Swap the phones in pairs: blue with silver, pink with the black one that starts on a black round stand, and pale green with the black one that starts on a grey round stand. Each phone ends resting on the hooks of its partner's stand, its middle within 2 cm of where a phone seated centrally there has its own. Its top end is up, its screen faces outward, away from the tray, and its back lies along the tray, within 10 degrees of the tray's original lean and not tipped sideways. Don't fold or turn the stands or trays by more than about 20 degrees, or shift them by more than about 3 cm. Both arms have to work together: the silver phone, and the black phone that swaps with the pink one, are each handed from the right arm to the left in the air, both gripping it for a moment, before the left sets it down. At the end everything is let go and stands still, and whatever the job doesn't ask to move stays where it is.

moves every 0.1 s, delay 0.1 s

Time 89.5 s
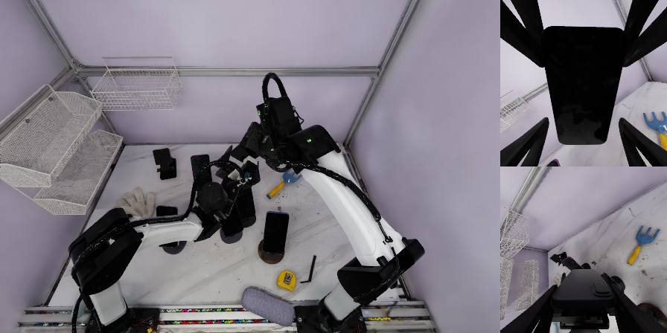C551 R510612358473565571583553482072 L499628364534479592582554482092

L500500500501500500466
L500499500501500500482
L500499500501500500488
L500499500501500500488
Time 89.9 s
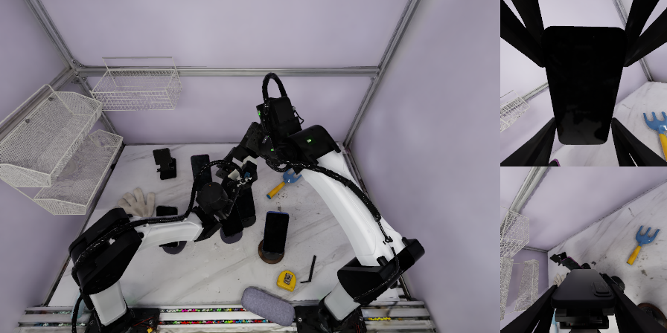C551 R511612358474565571583553482071 L499628364534479592582554482071

L500499500501500500488
hold
hold
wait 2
R499500500500500500522
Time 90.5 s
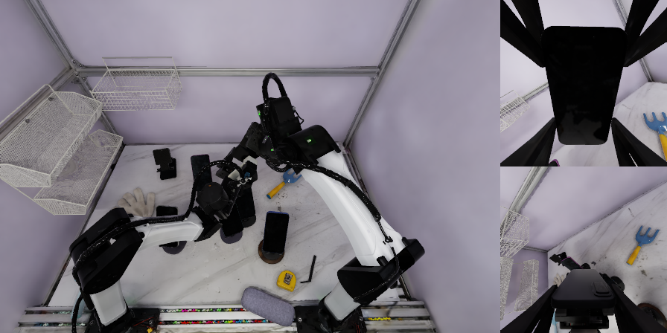C551 R511612358474565571583553482071 L500628364534479592582554482071

R499499500500500500522
R500500500500500500516
L499495498
L498494498
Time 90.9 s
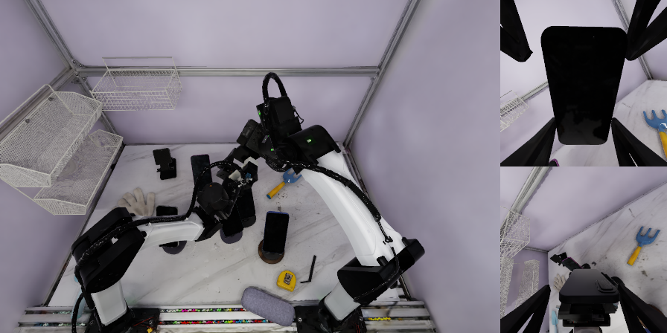C551 R510611359474565572583553483092 L500629364535480592581556482071

L498494498
R505499491498501499500 L498494498
R510498482496501497500 L498494498
R513490473495501497500 L498494498
R516481466496501497500 L499494498
R517466467500501500500 L498495498
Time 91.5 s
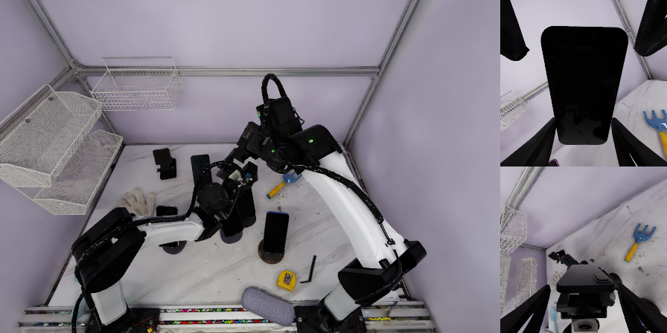C551 R511611355474567569584551482092 L500629364535480592581556482071

R519460470503501501500 L499495498
R516465479504502502500 L491502501495499496490
R512475486503502501500 L483510503488498494490
R508491492 L464515506483495492490
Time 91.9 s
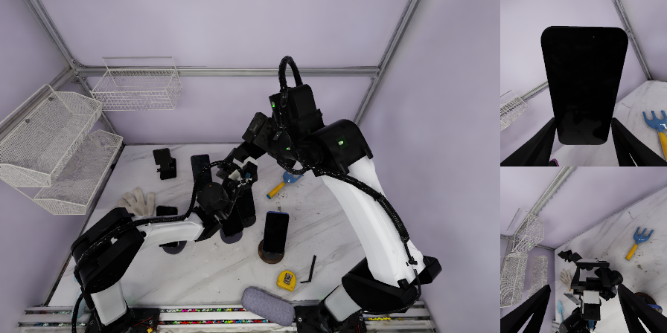C551 R514597347470561573581556486092 L499629364535480592582554481071

R506501496498502498500 L448519510479493491490
R505507499497502497500 L435524513477490491490
R504508499497502497500 L429527513476489491490
R504507500497502497500 L429532512476488491490
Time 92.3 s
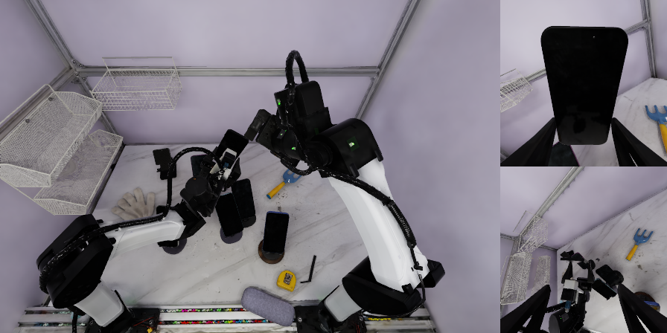C551 R515594346469560574581557487092 L486630366528490595587544479071

R503506500498502498500 L431536512476488491490
R503505501498502498500 L434540512476488491490
R501505502 L435543512476489490490
R500504502 L436544513477489489490
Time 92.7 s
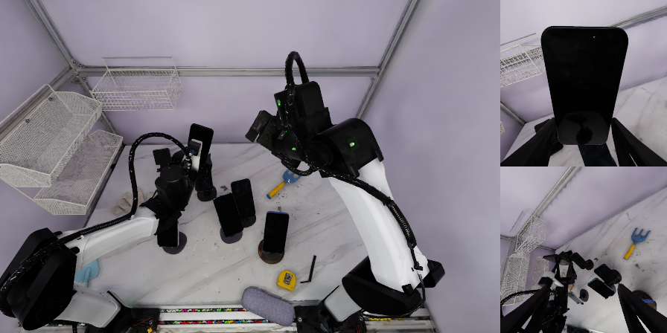C551 R516595345471561574582556485092 L457634372510508599595528488071

R500502501 L437544515478488489490
L441545519479488488490
R500498500 L445543524480488487490
R500498500 L450543533481488487490
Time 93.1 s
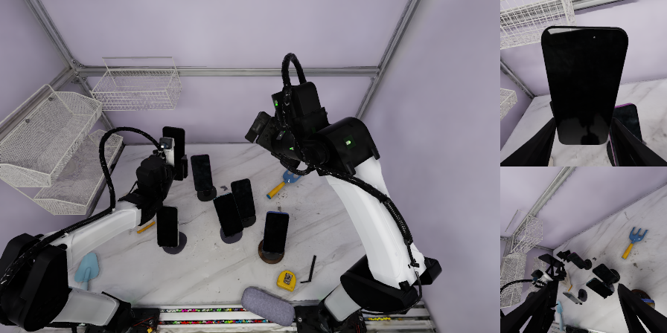C551 R516596346473563573582555484092 L434644377496526597599516500071

L454547540482488487490
L461553541483488489490
L465556541483489490490
L474550536486491492490
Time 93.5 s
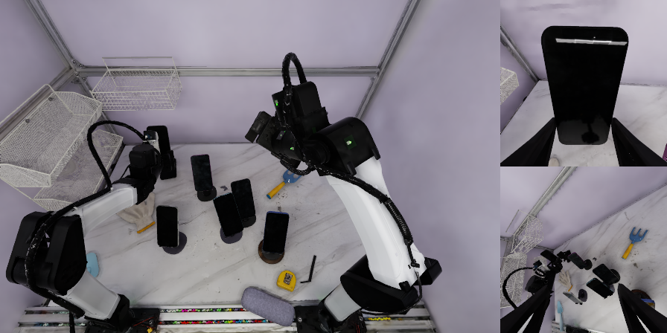C551 R516596346473563573582555484092 L418655389486540591599504513071

L478543531489492494490
L485531522492495496490
L490523518494496498490
L494516511496498499490
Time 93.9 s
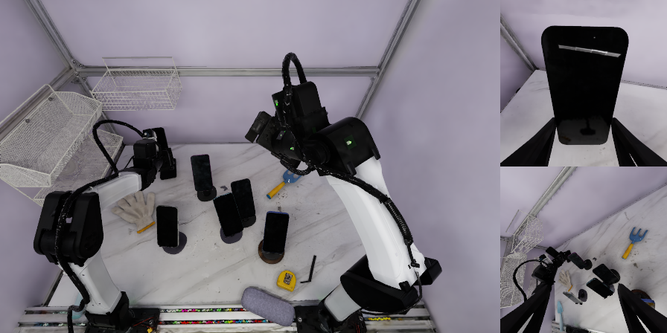C551 R516596346473563573582555484092 L411666398483549585598499520071

L497513507497499500490
L497513503496499500490
L497513503496499500490
L497513503497499501490
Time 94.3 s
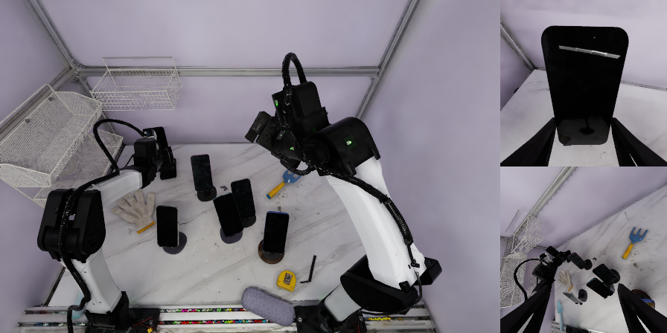C551 R516596346473563573582555484092 L411667400483550585598499520071

L497512503497499501490
L497511502497499501490
L497507502
L498502501
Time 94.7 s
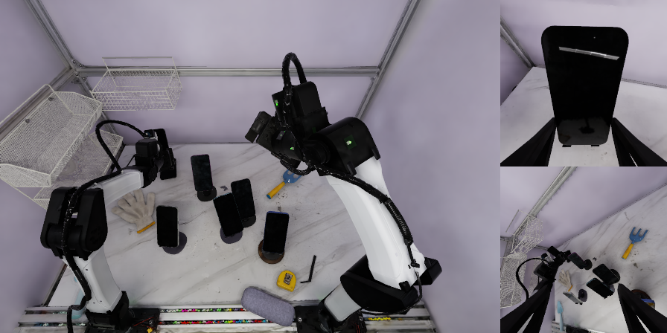C551 R516596346473563573582555484092 L411670400483552584598499521071

hold
hold
hold
hold
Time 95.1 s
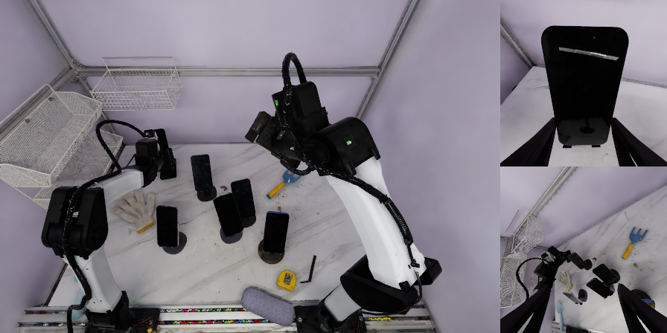C551 R516596346473563573582555484092 L410670401482552583598499521071

hold
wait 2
L501503501502500500490
L502506503503499501490
L502514501
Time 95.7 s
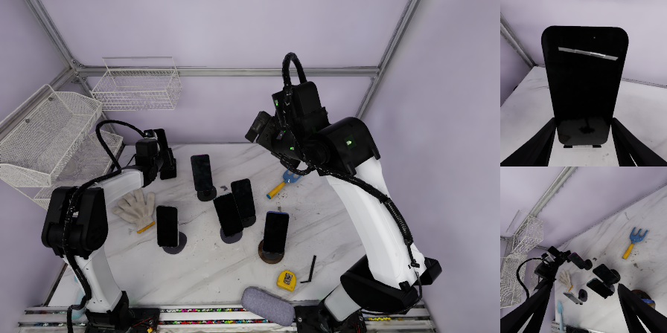C551 R516596346472562573582555484092 L410670401482552584598500522071

L503522499
L503526493499500500490
L504526490
L504518492
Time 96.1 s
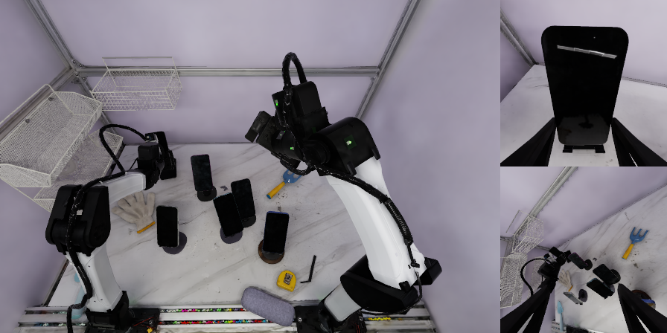C551 R516596346472562573582555484092 L409675401480551583597501523071

L504510495
L504506497
L504506497
L504507497
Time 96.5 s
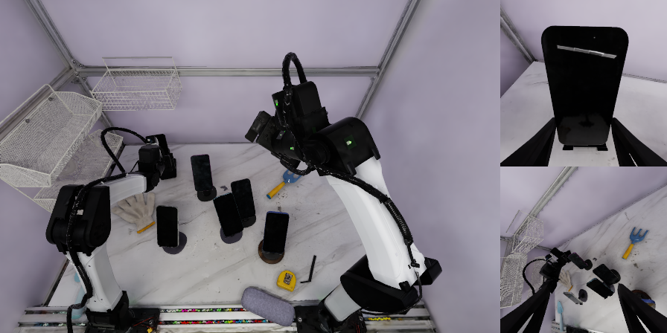C551 R516596346472562573582555484092 L409676400480552583597501523071

L504508496
L504507497
L503504498
hold
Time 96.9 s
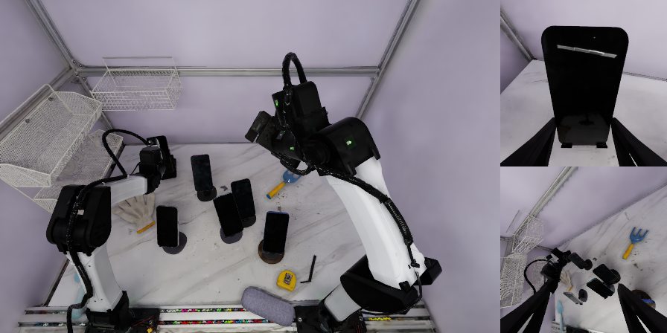C551 R516596346472562573582555484092 L410678399480552583597501523071

hold
hold
hold
hold
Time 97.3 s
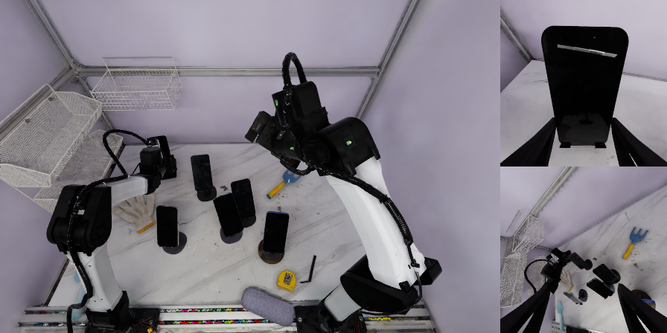C551 R516596346472562573582555484092 L410678399480551584597500523071

hold
L500501500499500500523
L500500500499500500523
L500501499499500500516
L500503499
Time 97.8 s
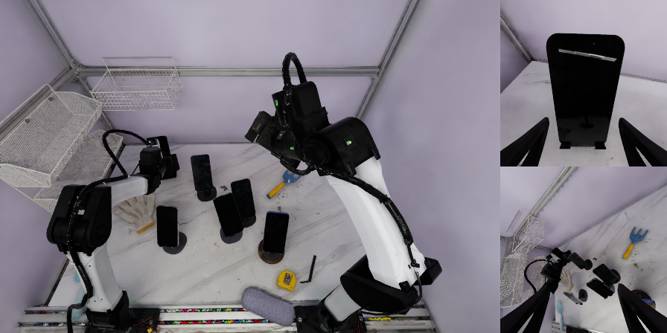C551 R516596346472562573582555484092 L410677399480550584597500523092

L500503499
L500503499
L500500493495500500500
L500497488493500501500
L500486482492500501500
L501471480493499500500
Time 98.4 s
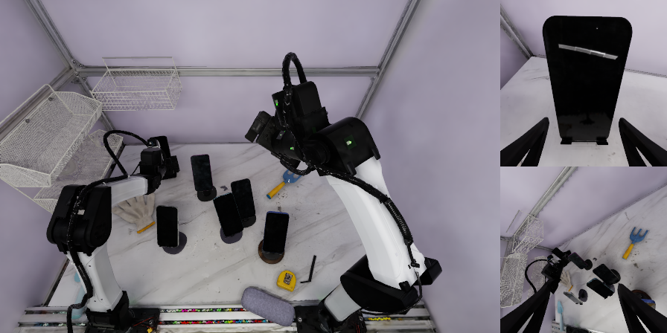C551 R516596346472562573582555484092 L410679398480554582597501523092

L504443480498499500500
L507425481501500499500
L507423484503500499500
L506430485503501499500
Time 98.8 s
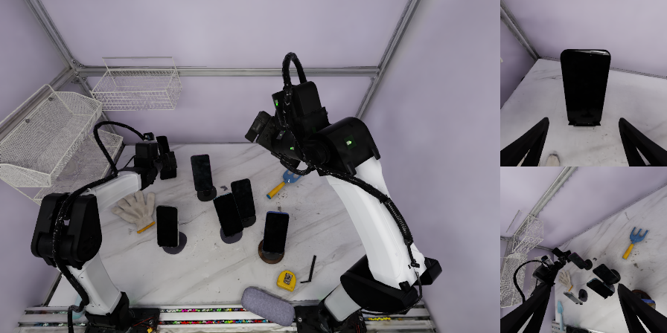C551 R516596346472562573582555484092 L412665393480556580597502523092

L503452488501500500500
L502468490500500500500
L501483492
L500489493
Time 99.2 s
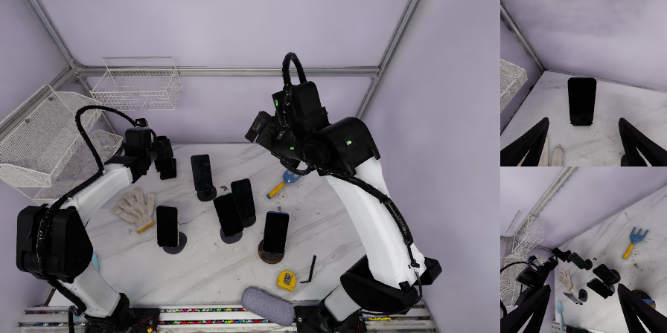C551 R516596346472562573582555484092 L413650391481553582597500523092

L500488494
L500486495
L500485496
L500484496
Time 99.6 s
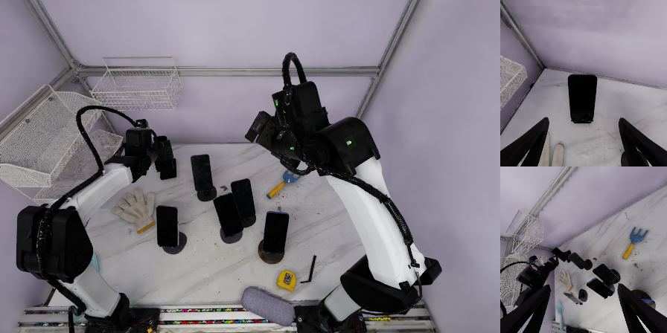C551 R516596346472562573582555484092 L413651390481555581597501523092

L500485497
L500489499
L500495500
hold
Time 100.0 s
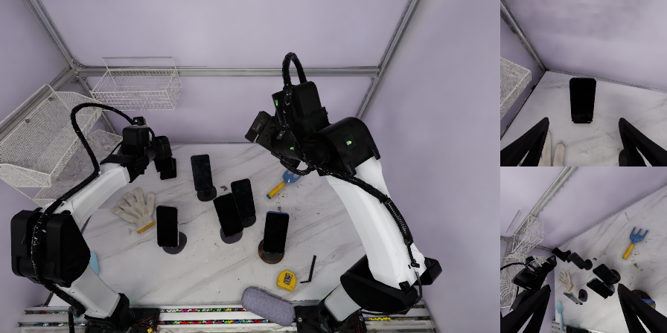C551 R516596346472562573582555484092 L413647390481553583597500523092

L500503500
L500502500
hold
hold
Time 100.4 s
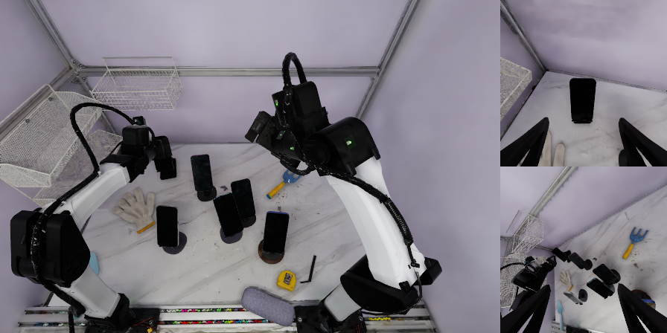C551 R516596346472562573582555484092 L413647390481553582597500523092

hold
hold
hold
hold
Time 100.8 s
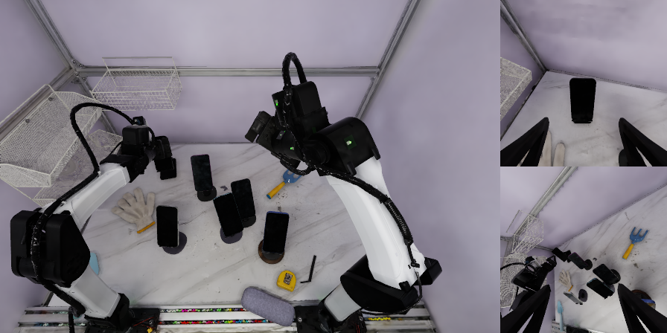C551 R516596346472562573582555484092 L413647390481553582597500523092

hold
hold
hold
hold
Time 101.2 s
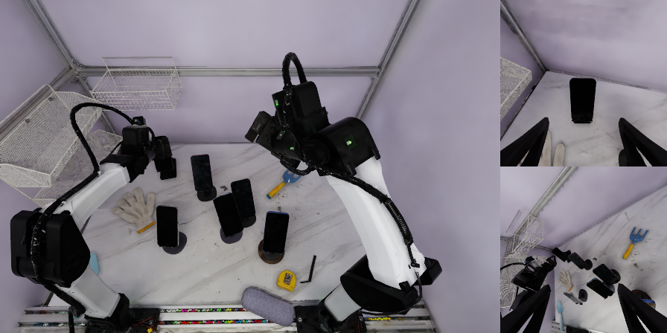C551 R516596346472562573582555484092 L413647390481553582597500523092

done
